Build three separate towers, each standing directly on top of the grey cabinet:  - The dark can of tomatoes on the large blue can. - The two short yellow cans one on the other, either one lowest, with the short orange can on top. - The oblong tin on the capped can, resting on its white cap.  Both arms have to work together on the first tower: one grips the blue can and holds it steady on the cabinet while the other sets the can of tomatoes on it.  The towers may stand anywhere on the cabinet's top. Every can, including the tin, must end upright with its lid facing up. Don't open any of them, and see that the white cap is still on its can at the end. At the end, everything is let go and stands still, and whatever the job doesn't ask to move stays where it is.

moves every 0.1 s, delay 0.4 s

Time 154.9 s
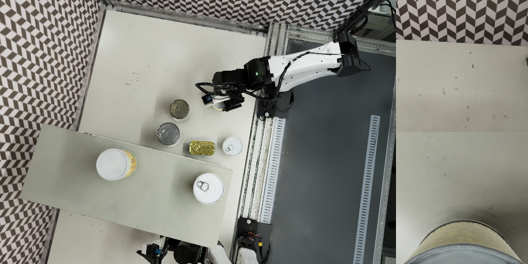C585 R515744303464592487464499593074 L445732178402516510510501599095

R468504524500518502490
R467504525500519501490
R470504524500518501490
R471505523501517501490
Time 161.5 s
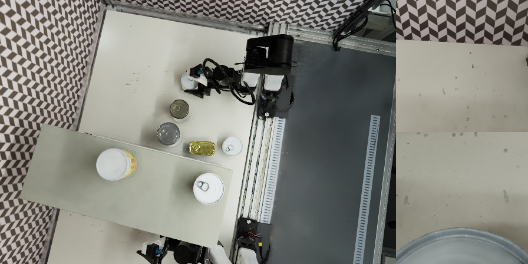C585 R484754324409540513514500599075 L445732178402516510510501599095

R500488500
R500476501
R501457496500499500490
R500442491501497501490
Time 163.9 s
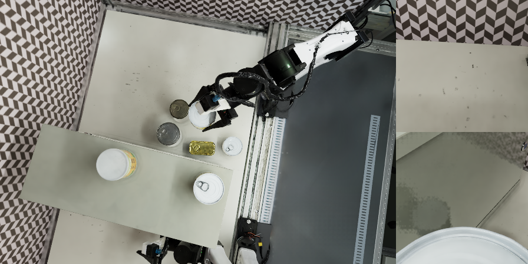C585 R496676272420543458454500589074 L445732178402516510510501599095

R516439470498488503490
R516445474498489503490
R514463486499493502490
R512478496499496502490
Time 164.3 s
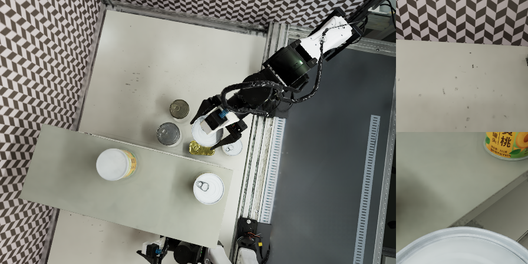C585 R500655257428542445439500579074 L445732178402516510510501599095

R510488503499498502490
R508487504498498503490
R506483503497498505490
R506481502496498505490
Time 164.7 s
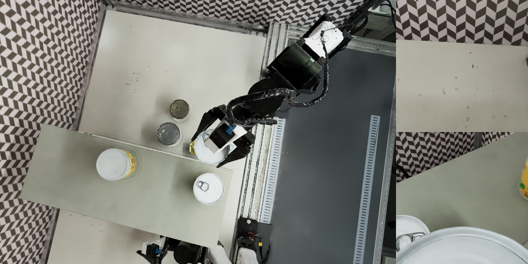C585 R502645249433542439433500574074 L445732178402516510510501599095

R505481502496499505490
R505483502496499505490
R504487502497499504490
R502492501498500503490
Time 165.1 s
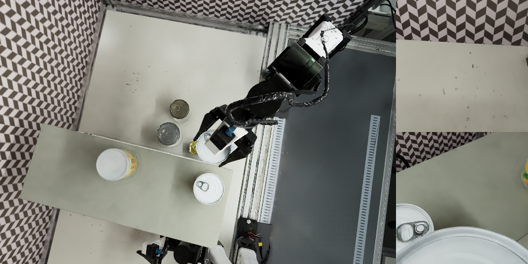C585 R503646249434545440433500574074 L445732178402516510510501599095

R501493500
R500495500
R499496500
R499498501
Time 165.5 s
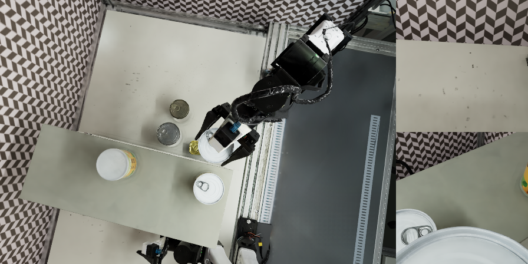C585 R504643250433542438432499573074 L445732178402516510510501599095

hold
hold
hold
hold
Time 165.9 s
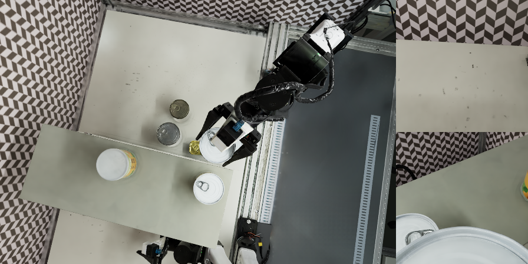C585 R504641250433540437432499573074 L445732178402516510510501599095

hold
R497504485500498499490
R495506470500495499490
R494507468500495499490
R489510460501494499490
R488511459501495499490
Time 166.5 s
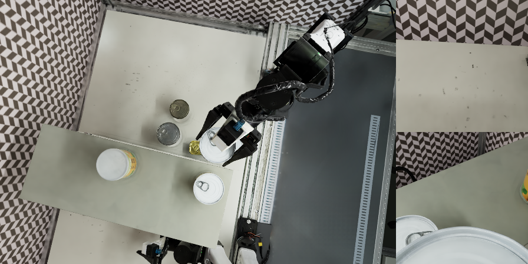C585 R504641249433539437432499573074 L445732178402516510510501599095

R490508459500494499490
R491506463500495500490
R492504470499496500490
R494503475499496500490
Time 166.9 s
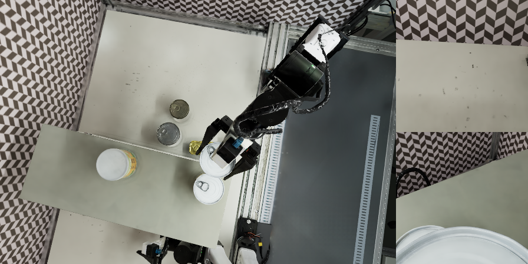C585 R504643239438540433427499568074 L445732178402516510510501599095

R495502482
R495504485
R496506487
R497507487
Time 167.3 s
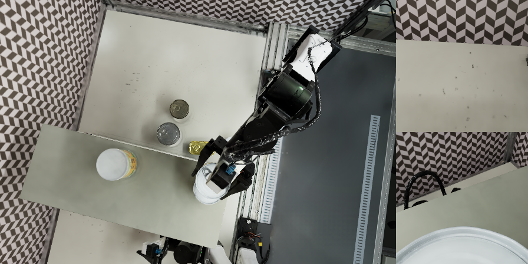C585 R502646230441540430424499565074 L445732178402516510510501599095

R496513488
R495518490
R495520492502499498490
R497515495
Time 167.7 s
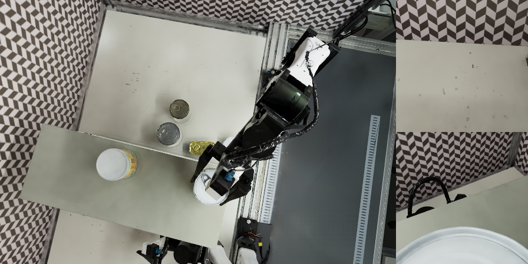C585 R502645227441538429423499563074 L445732178402516510510501599095

R499508498
R500502500
hold
R502499502
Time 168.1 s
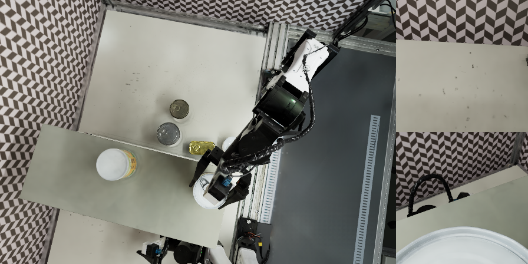C585 R501650225442541429422499563074 L445732178402516510510501599095

R502499502
R502500502
hold
hold
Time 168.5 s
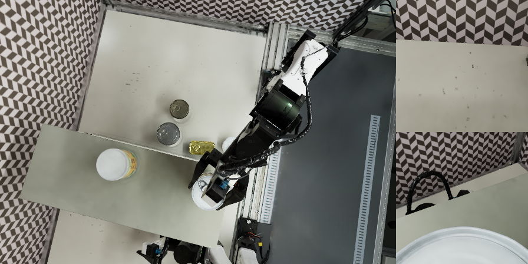C585 R500651224442540429422499563074 L445732178402516510510501599095

R500503499
R499502499
hold
hold
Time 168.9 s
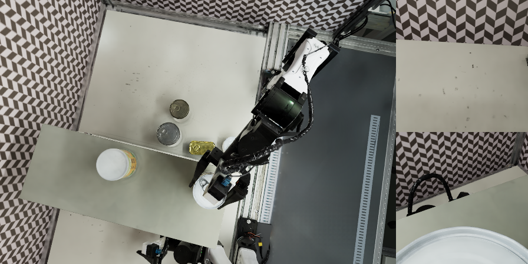C585 R501650225442539429422499563074 L445732178402516510510501599095

hold
hold
R499501500501500499522
R499501500501500499522
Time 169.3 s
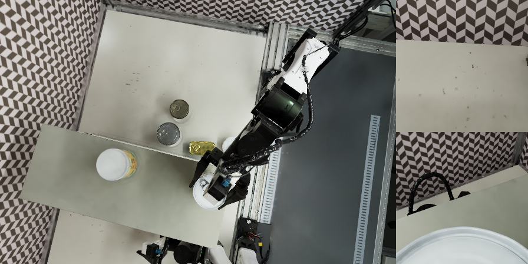C585 R501650224442539429422499563074 L445732178402516510510501599095

R500501500501500499520
R500507500
R500513500504500497500
R500514500504500497500
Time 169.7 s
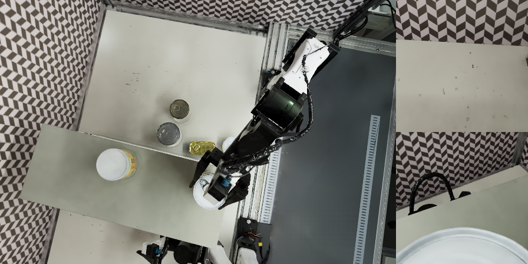C585 R501648224442537428422500562094 L445732178402516510510501599095

R508513510504500497500
R516511520504500497500
R524509531503500497500
R530501539
R532498541
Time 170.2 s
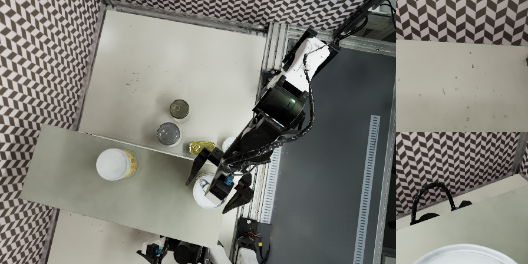C585 R501647224442536427422500562095 L445732178402516510510501599095

R528511536501497499500
R523528531503495498500
R519541527505493497500
R512530514503494498500
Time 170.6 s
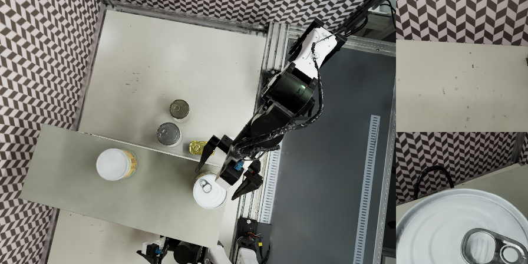C585 R509647235442537427422500562095 L445732178402516510510501599095

R510528508501491500500
R508531506500489501500
R508542509501488500500
R508529505500489501500
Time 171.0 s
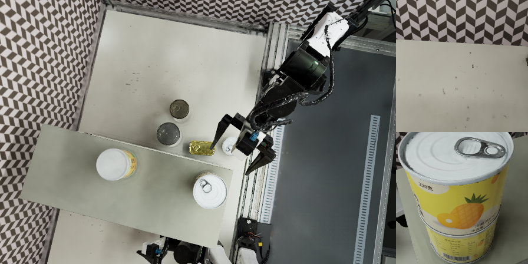C585 R516655246445541427420500560095 L445732178402516510510501599095

R510526503499488502500
R509529503498487502500
R508540506499486501500
R508531503500488501500
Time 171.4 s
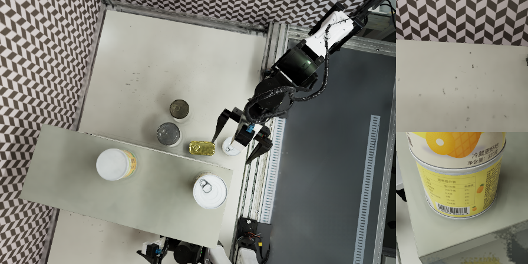C585 R518667251452544424416501554095 L445732178402516510510501599095

R509530501499486502500
R510532502499486502500
R510542506500485501500
R510533504500487501500
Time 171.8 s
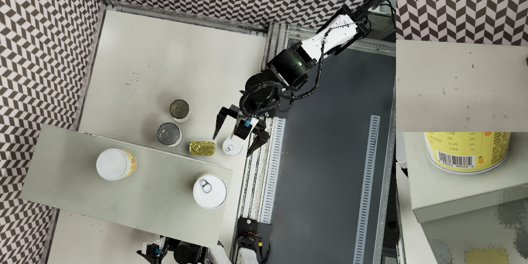C585 R519676254457543421412502548095 L445732178402516510510501599095

R511532503499486501500
R512535504499485501500
R512543507500485500500
R511535504500487500500
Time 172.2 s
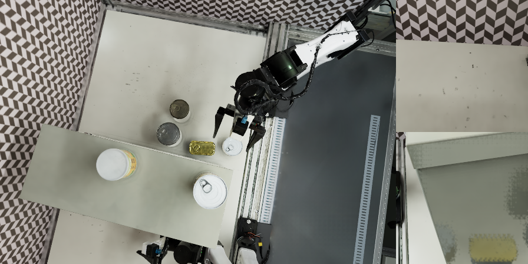C585 R520687257465544417408501540095 L445732178402516510510501599095

R513535504500486500500
R513538505499485500500
R513548508500485498500
R513540505500487497500
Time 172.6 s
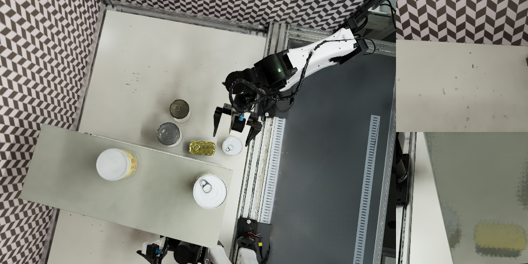C585 R522699260473544414405501530095 L445732178402516510510501599095

R515539505500486497500
R517542506499485497500
R518549510499485496500
R519541507499487494500
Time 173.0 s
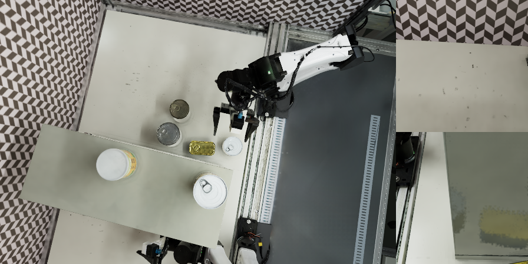C585 R523709263480544413402498521095 L445732178402516510510501599095

R521538506499487495500
R521535505498487496500
R522538507498488494500
R522534506498489493500
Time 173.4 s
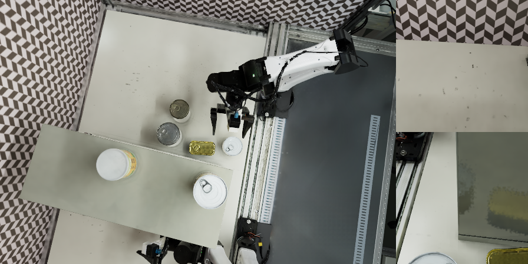C585 R523720265488546412401497512095 L445732178402516510510501599095

R521523503497491494500
R521517502496492494500
R521516502496494492500
R521516502496495490500
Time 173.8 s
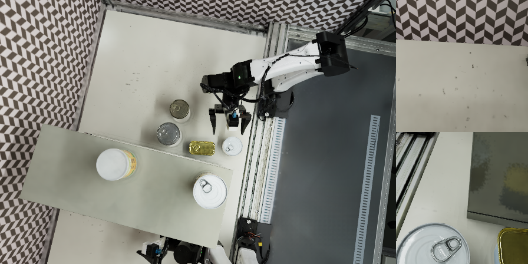C585 R524731268497548412400495501095 L445732178402516510510501599095

R521514501496495489500
R521512500496496489500
R521511500496496489500
R520510500496497489500
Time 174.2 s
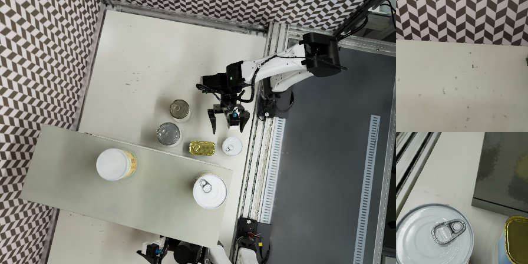C585 R524736270500549413400492495095 L445732178402516510510501599095

R521510500496497488500
R521507500496498488500
R521504499496499488500
R520501498496500487500
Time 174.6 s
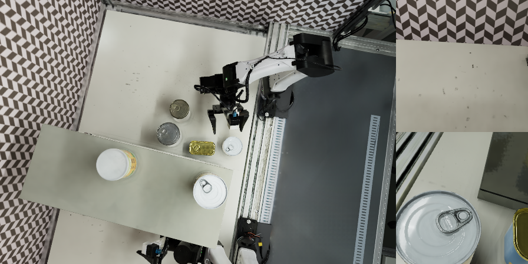C585 R525739270503549413401490491095 L445732178402516510510501599095

R521501498497500487500
R520501498497500487500
R520501498497500487500
R518500498497500488500
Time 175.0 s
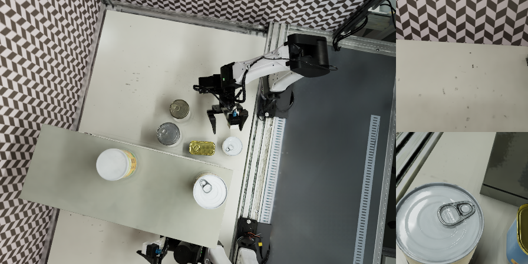C585 R525741271504549413401489490095 L445732178402516510510501599095

R514500499497500490500
R509499499498500493500
R505500500499500496500
R502500500
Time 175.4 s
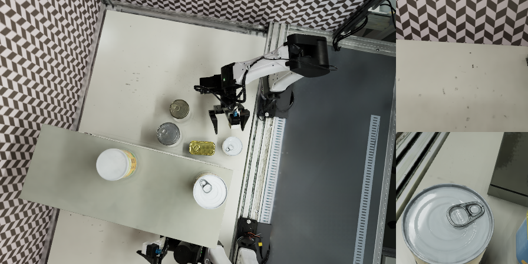C585 R527741271506548412401494490095 L445732178402516510510501599095

hold
hold
hold
hold
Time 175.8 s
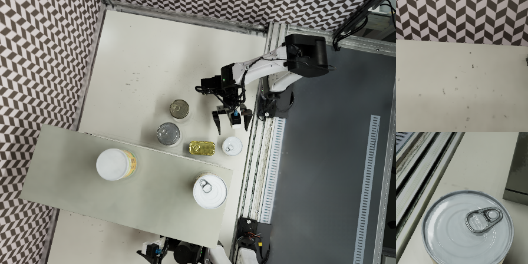C585 R530741270509545411401501490095 L445732178402516510510501599095

R499510489494500500491
R499518479489500499491
R498520476488501499495
R492515475487501502500
R485508477487502506500
R485506479488502506500
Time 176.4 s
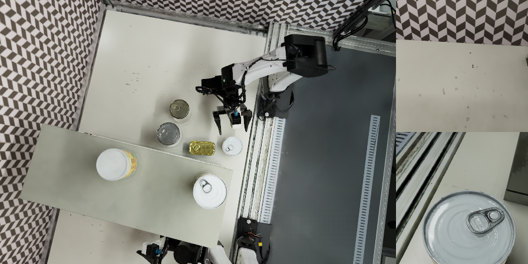C585 R532744268511542410401504490086 L445732178402516510510501599095

R486504481489501506500
R486500484491501506500
R486497486492501507500
R488495488493500507500
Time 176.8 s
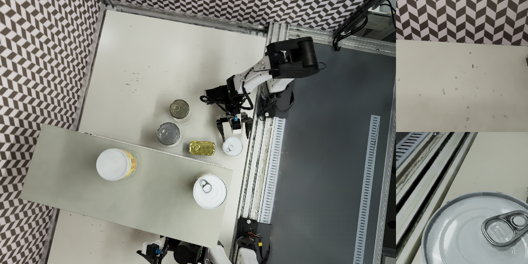C585 R534751262511532406401507491086 L445732178402516510510501599095

R489496488493500507500
R490497488493500507500
R492497488493500507500
R490494490494500508500
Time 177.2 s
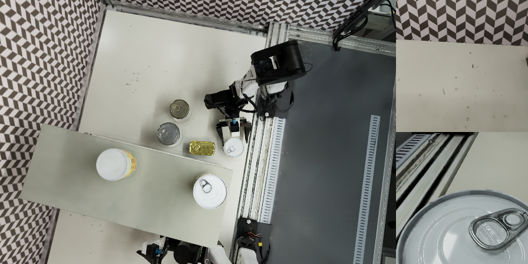C585 R533753259510527404401508492086 L445732178402516510510501599095

R490490492495500509500
R490490494497500508500
R493492495498500507500
R495494496498500506500
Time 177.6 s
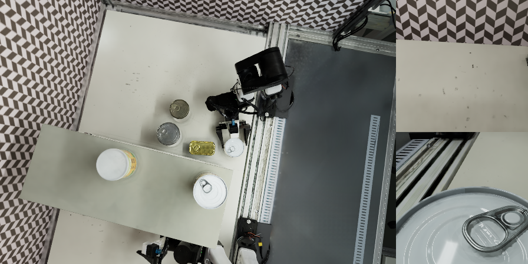C585 R533756257510522403401509491086 L445732178402516510510501599095

R495494496498500506500
R496496497499500505500
R497498498500500503500
R497500499
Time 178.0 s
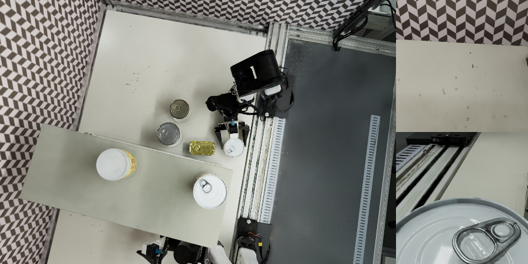C585 R532754256509520402401506492086 L445732178402516510510501599095

R497500500
R497500500
R497500500
R498500500
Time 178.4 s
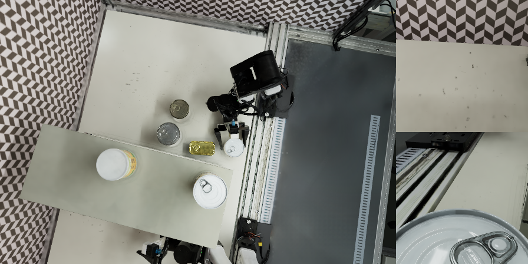C585 R531753255509519402400502491086 L445732178402516510510501599095

hold
hold
hold
hold
hold
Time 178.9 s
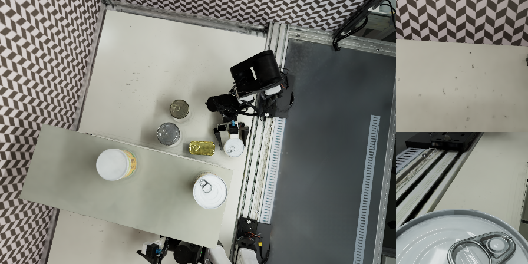C585 R531753255509519402400502491086 L445732178402516510510501599095

R499500500500500500460
R499500500500500500460
R499500500500500500460
R499500500500500500460
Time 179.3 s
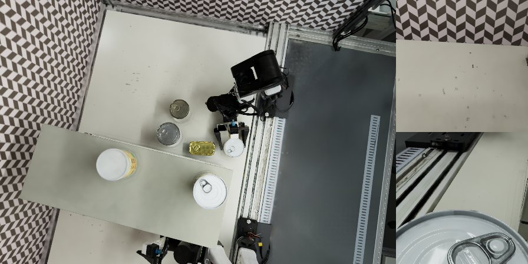C585 R531753255509519402400502491086 L445732178402516510510501599095

R499500500500500500460
R499487500
R499474500
R500453500499502501490
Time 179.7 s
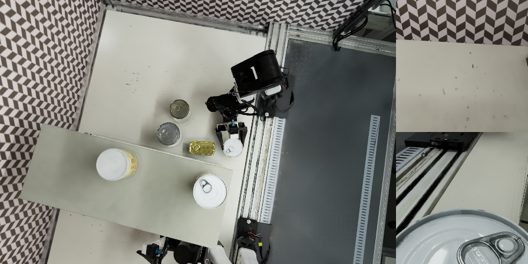C585 R531753255509520402400502491074 L445732178402516510510501599095

R502440499498502500490
R505435500499504496490
R506435499500506491490
R506435499501508488490
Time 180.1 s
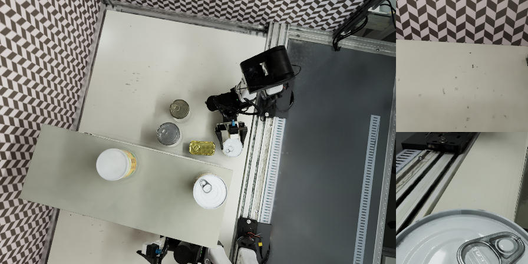C585 R530749255507521402400500493074 L445732178402516510510501599095

R504435499501510487490
R502434499501511487490
R500432499501513489490
R499430499501513491490
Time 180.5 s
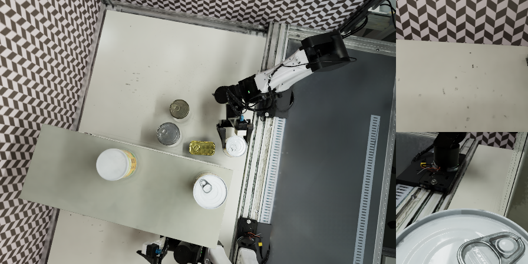C585 R530723255499518402400490499074 L445732178402516510510501599095

R498428499500514493490
R497427499500515494490
R496426499499515496490
R495423498499516498490
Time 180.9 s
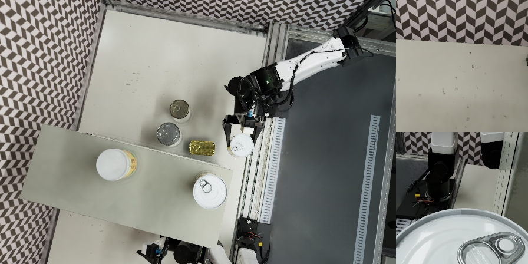C585 R531702255490519402401496510074 L445732178402516510510501599095

R493422497498516499490
R490421493498517500490
R485423490498518500490
R482424486498519500490
